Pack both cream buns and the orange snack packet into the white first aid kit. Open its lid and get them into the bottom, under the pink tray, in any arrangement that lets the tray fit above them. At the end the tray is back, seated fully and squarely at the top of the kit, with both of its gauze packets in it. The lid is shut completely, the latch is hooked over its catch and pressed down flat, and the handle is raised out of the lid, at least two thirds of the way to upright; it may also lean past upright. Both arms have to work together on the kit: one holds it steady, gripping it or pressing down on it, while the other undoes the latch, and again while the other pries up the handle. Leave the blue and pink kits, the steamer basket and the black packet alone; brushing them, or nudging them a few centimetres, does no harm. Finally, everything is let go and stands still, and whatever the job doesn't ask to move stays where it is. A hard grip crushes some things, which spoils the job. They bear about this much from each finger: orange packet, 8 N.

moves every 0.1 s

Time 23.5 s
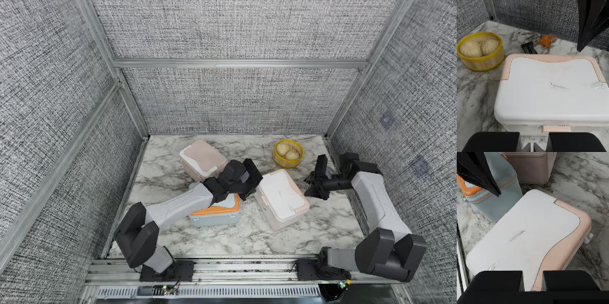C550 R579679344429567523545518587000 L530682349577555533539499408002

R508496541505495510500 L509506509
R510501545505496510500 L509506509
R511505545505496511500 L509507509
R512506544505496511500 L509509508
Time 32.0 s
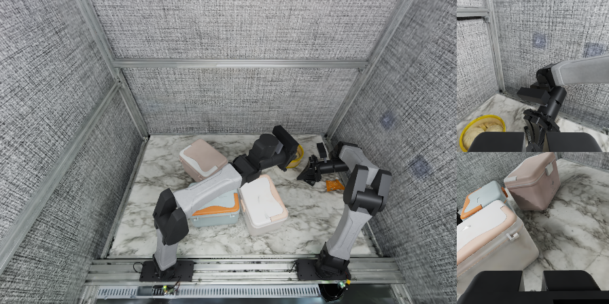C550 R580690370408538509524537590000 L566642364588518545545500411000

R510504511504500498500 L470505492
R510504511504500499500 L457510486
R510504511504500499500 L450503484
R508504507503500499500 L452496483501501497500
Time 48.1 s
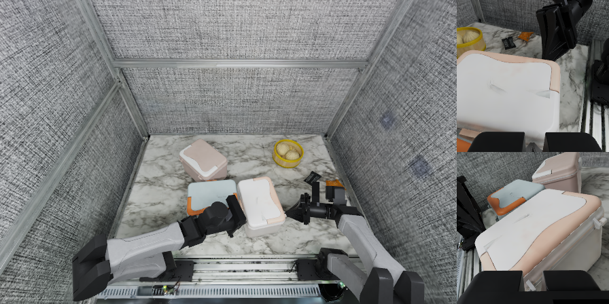C550 R558693329409532527538536585000 L519689319583545533538499407000

R501498502 L505502502
R500498502 L507502503
R500498501 L509502503
R499498500 L508502503
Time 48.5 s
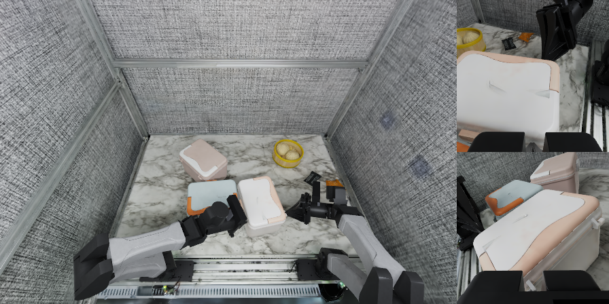C550 R559693329410532528539535585000 L520689320583545534538499407000

R498498499 L507502503
R498498499 L506501502
R498498498 L506500502
R498497498 L506500502
R498498498 L506500502
R498498499 L506500502
R498497498 L506500502
R498497498 L506500502
R498497499 L505499501
R498497499 L505496501
R498498498 L506494500
R498497498 L507490499
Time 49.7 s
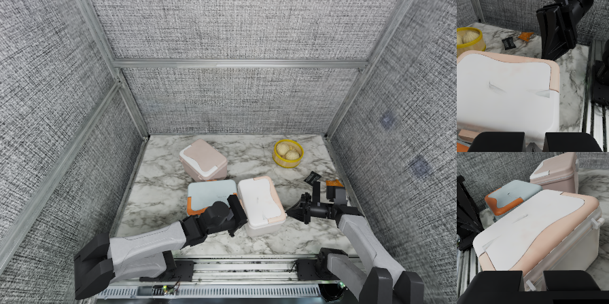C550 R559693329410532528539534585000 L520689320582546533538499407000

R498497498 L509485498
R498498499 L511478498
R498498500 L513470499502499497500
R499498500 L515464500503498495500
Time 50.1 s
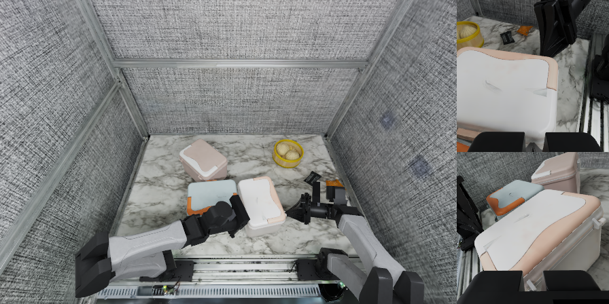C550 R558693329409532528538535585000 L520689318580550533538500407000

R499498501 L517460500503497493500
R499498501 L519455501503497491500
R499498501 L521451501503497489500
R500498501 L524445502504497487500
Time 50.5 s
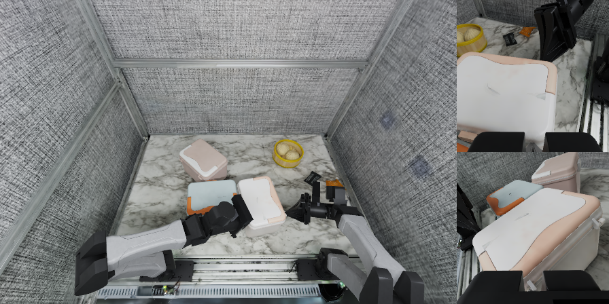C550 R558693329409532528539535586000 L521685318578551536540503408000

L527441502504497486500
R499498500 L530439503504497485500
R498497499 L531439503504497484500
R497495498500498503500 L533441501503498484500
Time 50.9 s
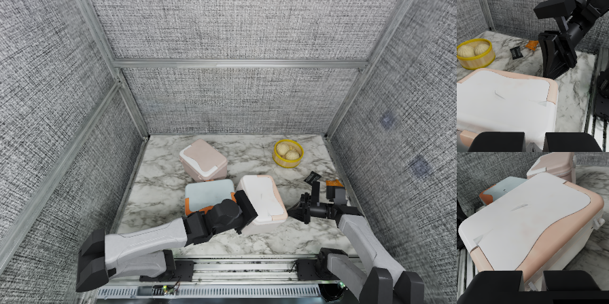C550 R559694330411535530541533585000 L525676320579545542544505410000

R497494497500498504500 L533445500502499485500
R497493497501497504500 L534450499501500486500
R498491498501497505500 L533454499501500487500
R500490500502497505500 L534458499501500488500
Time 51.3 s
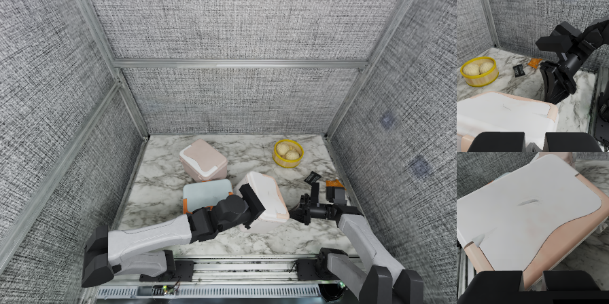C550 R560695328411537528542536584000 L532666322581537545547505412000

R501488503503498505500 L534461500500500489500
R505486507506498505500 L534464502500500491500
R509487509506499504500 L532467503499500493500
R515493511507500500500 L531470505499500495500
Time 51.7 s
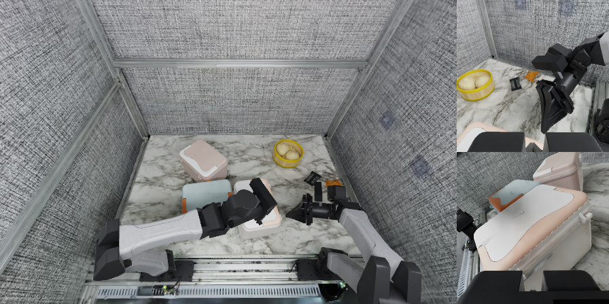C550 R560692327408530525536542583000 L542659324583532545547503412000

R518499512508501497500 L531472506499500496500
R515502512509500495500 L522478503499500496500
R512503511508500495500 L513483500499500496500
R514503510506501495500 L506478501499500496500
